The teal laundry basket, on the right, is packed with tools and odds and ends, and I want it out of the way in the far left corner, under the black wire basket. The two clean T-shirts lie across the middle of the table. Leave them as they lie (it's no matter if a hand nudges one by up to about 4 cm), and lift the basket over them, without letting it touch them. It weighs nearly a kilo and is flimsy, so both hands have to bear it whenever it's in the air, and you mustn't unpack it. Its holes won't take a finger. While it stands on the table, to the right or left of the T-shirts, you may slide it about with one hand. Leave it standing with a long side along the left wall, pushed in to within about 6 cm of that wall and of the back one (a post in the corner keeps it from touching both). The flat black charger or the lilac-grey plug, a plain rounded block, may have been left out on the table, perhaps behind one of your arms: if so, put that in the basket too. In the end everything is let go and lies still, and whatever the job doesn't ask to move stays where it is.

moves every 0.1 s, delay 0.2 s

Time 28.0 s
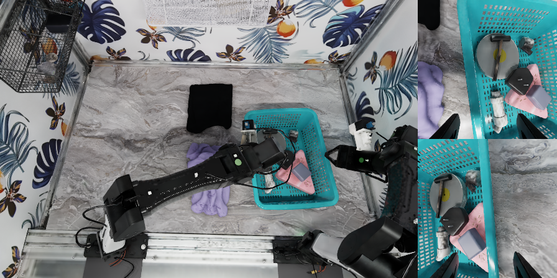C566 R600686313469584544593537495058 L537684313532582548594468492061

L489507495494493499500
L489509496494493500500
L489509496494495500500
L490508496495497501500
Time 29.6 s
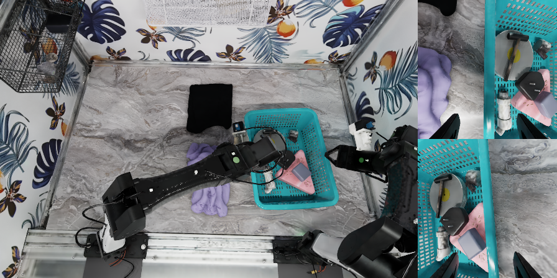C566 R600686313469584544593537495058 L533689313527585545594467506061

L500494500
L500495500
L500498500
hold
hold
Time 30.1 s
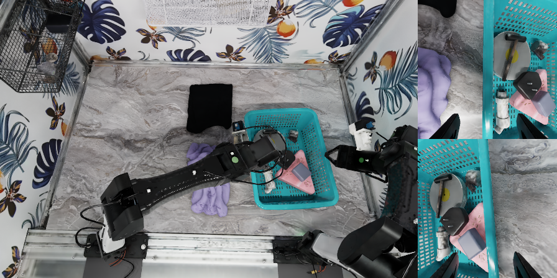C566 R600686313469584544593537495058 L533687313528585545594466506061

hold
R499505504500499500500
R498509507500498500500
R496518513500496500500 L503508504
R494525519500495500500 L505514508
R494530523500495500495 L509525513500500500495
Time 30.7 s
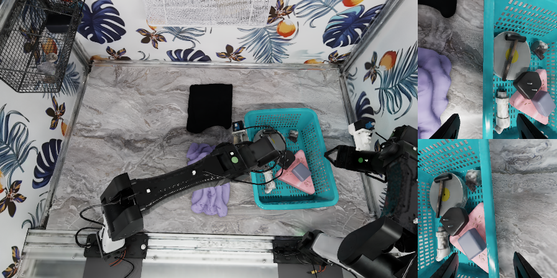C566 R599687313468584544593537496058 L533687313528585545594466506061

R495530525501495500495 L513535518499500500495
R498525524502496499495 L514543520499500501493
R499521521502497499500 L513546520499500502495
R500516517 L511537515
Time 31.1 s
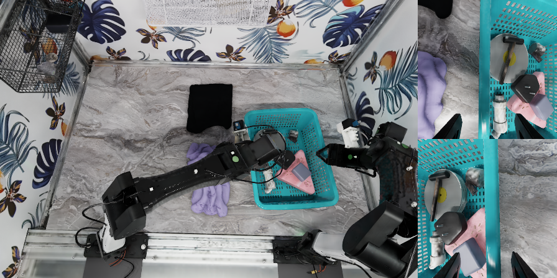C566 R596695318465584540592538501053 L535690315530584546593464506055

R499514513 L510528512
R500511509501500499495 L508520509500502501495
R500509506500500499495 L505518507500502502495
R501507505500500499492 L504517505500501502492
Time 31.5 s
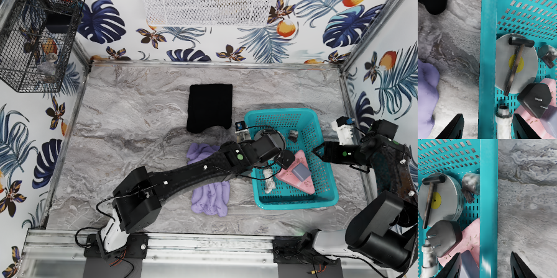C566 R596699321464584540593538504052 L537697318529584545593464507052

R501506504500500500492 L504516505500501502492
R501506504500500500492 L503516504499501502492
R501506503499500500492 L503516504499501502492
R501505503499500500492 L502514504499501502492
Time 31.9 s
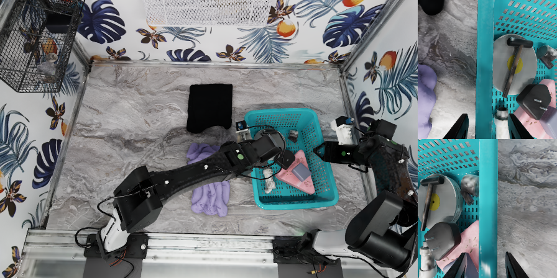C566 R596700322465584541593537504039 L538698319530584546593464507041

R500503502500500500492 L502507503500500501492
R500501502500500500492 L502499502501500499492
R500500501501500500492 L503495501501500499492
R500500500500500500492 L502495501501500499492
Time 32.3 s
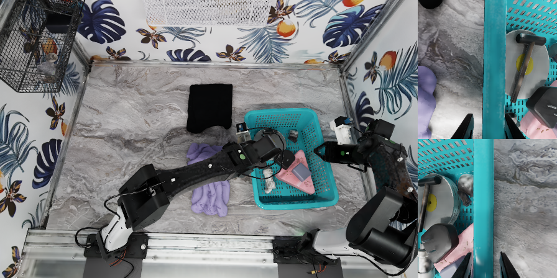C566 R596701323465584541593537504028 L537703320527585544594467507029

R500500500500500500492 L501495500500500499492
R500500499500500500492 L500497500500500500492
R500500499500500500492 L500498500500500500492
R502500499500500500494 L500498499500500500493
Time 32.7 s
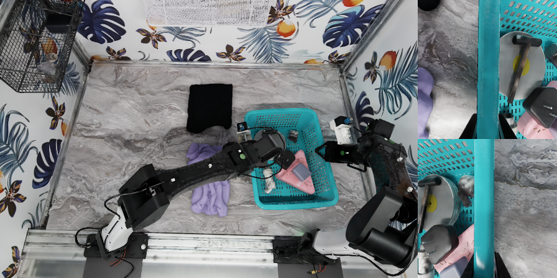C566 R596701323465584541593537504016 L538703320528585545594466506018

R501500499500500499495 L500499499500500500494
R501500499500500499495 L500499499500500500495
R501500499500500500495 L500499499500500500495
R501500499500500500506 L500499500500500500495
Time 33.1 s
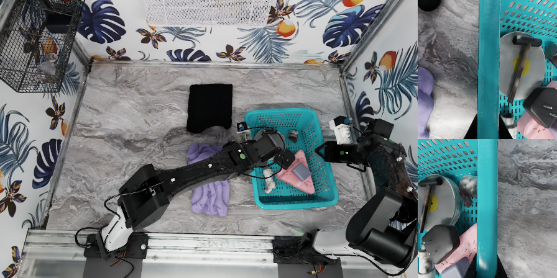C566 R595701323464584541593537504013 L538702320528585545594466506013

R500493500 L500492500500500500506
R500487499 L500485500
R499474499 L499472500
R498461500 L498461500
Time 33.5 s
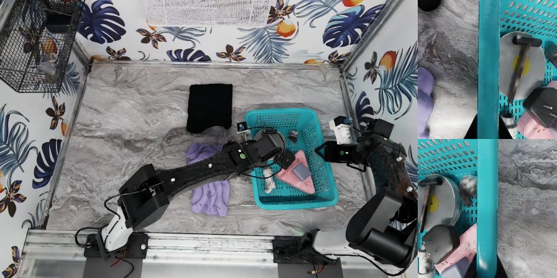C566 R595701323464584541593537504013 L538702320528585544594466506013

R496445500502502499500 L496448504502502498500
R494434501504505498500 L493438509504504497500
R492431500506507498500 L489435512504505497500
R488432499506507499500 L485434511504506498500
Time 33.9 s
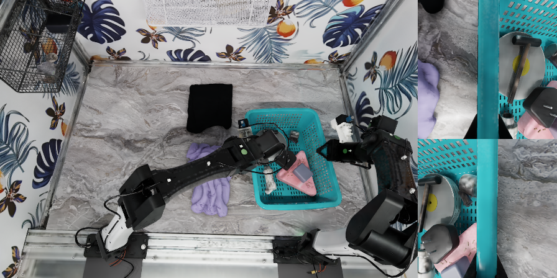C566 R595696321464586536592538501013 L538696319527587541595468506013

R487442499506505501500 L485442508504505498500
R487451499506504501500 L486450505504503497500
R490463500506502501500 L489461503504502497500
R492470502506501501500 L492467502504501497500
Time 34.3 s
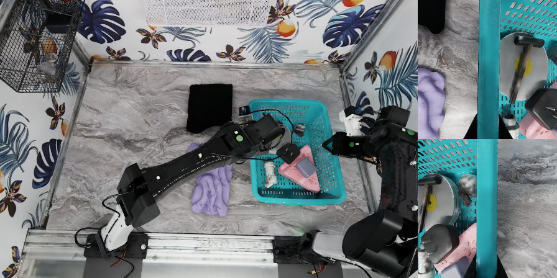C566 R594682320469587538593536495013 L536684322529587539595468500013

R494472504507500501500 L494470503505500497500
R496472506509500501500 L495470504506500496500
R496472507509500500500 L496471506506500496500
R497473508509500500500 L496471506506500496500
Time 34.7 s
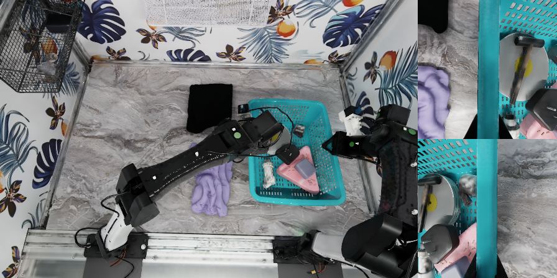C566 R592681319469588536593536492013 L535682321529588537595469499013

R497475508509500500500 L496473506506499496500
R497481507508499501500 L496478504505499497500
R498490506506499501500 L498486503503499497500
R499498505503499501500 L500494502
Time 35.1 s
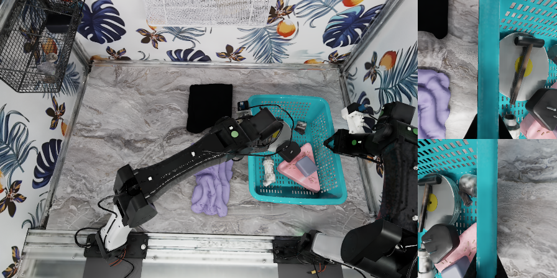C566 R592675319470587540593536493013 L534677322531586540595468497013

R500501505 L501499502
R501502504 L502501501
R501502504 L502501501
R501502504 L502501501
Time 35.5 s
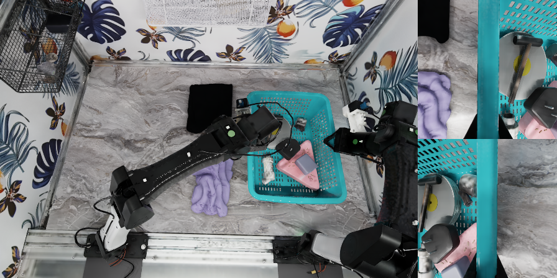C566 R591673320469585542593537495013 L533675322531585542594467497013

R501502503 L501501501
R501503502
R501503501 L501502499
R501503501 L501502499
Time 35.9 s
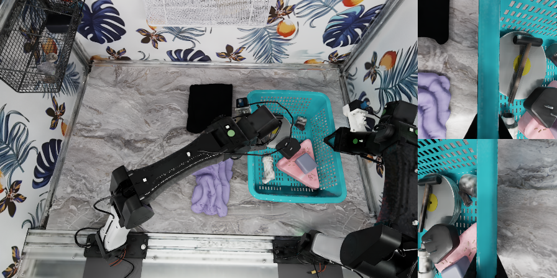C566 R591673320469585543593537495013 L533675323532585542594466497013

R500503500
R500502499
R500502499
R500502499
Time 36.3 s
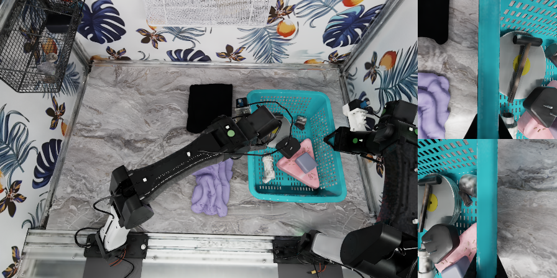C566 R591673321469584543593537496013 L534675323532585542594466497013

R500502499
R501502499
R501502499
R493500499 L493499500
R486498500 L486497500
R474495501 L472493502
R464491502 L463490504
R473491500501503499500 L471490504
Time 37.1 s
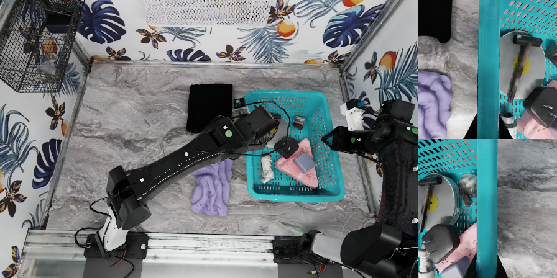C566 R588673322468585542593537497013 L531675323532585542594466499013

R473489498501504499500 L471489505502503500500
R471490497501504498500 L471491505502503499500
R467491498500504497500 L465494505501503500500
R463493498501505497500 L461494505502503500500
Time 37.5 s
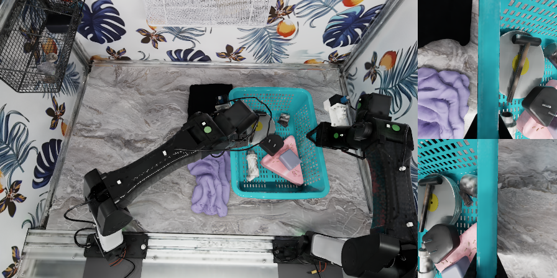C566 R576671324465584541592539499013 L519672324531586541594466501013

R464493498501505497500 L462494506502504500500
R467494497502506496500 L464496505503504499500
R468495498502506496500 L465497506503504499500
R468496498502506496500 L465498507503504499500
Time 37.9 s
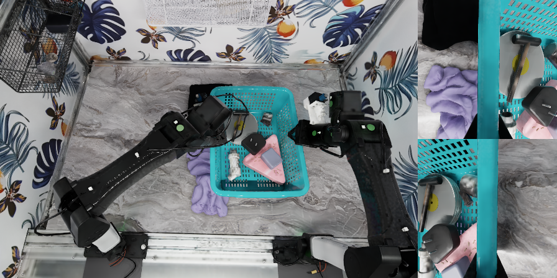C566 R561670324464584540592539499013 L504670324530586540594466502013

R469496499502506496500 L466498508503504499500
R469497500502506496500 L466499508503504499500
R468498502502506495500 L465499509504504499500
R468498504503505495500 L465500510504503499500
